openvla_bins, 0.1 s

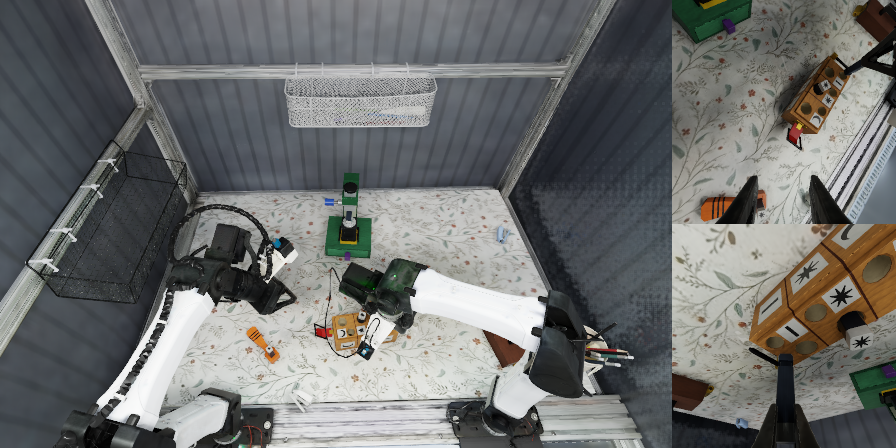R 128 213 775, 14 38 91, -82 -47 33, 12. L -113 159 731, 58 32 75, 66 34 -67, 35. Camera 880, -1 -63 -77

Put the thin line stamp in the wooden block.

128 128 128 128 128 128 0 128 128 128 128 128 128 98
